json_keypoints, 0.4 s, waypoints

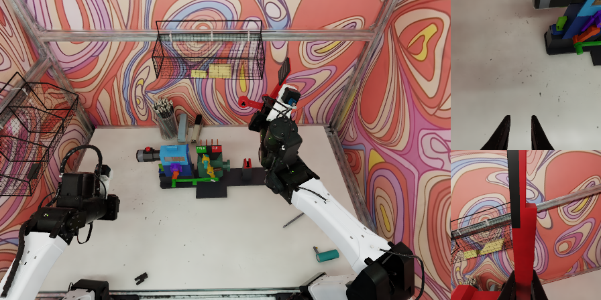R 414 -181 431, 99 -7 11, -4 -95 -31, 14. L 253 285 180, 61 -4 -79, -8 -100 -1, 22. Camera -129 -56 880, 64 0 -77, -1 -100 0
{"right": {"points": [295.3, -172.1, 418.3, 414.9, -164.9, 436.6, 413.7, -196.8, 426.1]}, "left": {"points": [179.5, 290.0, 275.4, 251.1, 264.1, 180.3, 254.4, 306.0, 180.7]}}

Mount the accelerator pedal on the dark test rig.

{"right": {"points": [326.2, -152.1, 279.1, 444.9, -142.8, 297.3, 446.0, -160.4, 287.9]}, "left": {"points": [179.2, 290.2, 275.2, 250.8, 264.4, 180.1, 254.1, 306.2, 180.5]}}
